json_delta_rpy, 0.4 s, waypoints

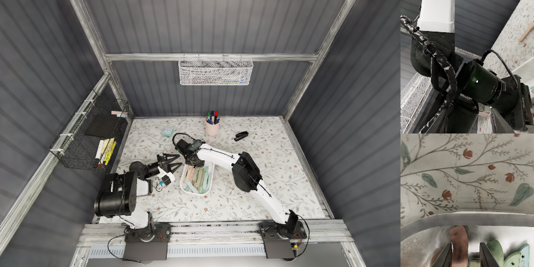R 354 87 33, 34 -5 -94, -18 -98 -1, 28. L 271 169 198, 34 -94 6, -31 -17 -94, 46. Camera -129 68 880, 64 -1 -77, -2 -100 0

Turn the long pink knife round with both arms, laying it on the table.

{"right": {"position": {"x": 6.0, "y": 1.9, "z": -12.0}, "rotation": {"roll": 0.8, "pitch": 0.6, "yaw": 0.9}, "grip": 0.30}, "left": {"position": {"x": -0.5, "y": -0.1, "z": 0.8}, "rotation": {"roll": 0.0, "pitch": 0.4, "yaw": 0.2}, "grip": 0.49}}
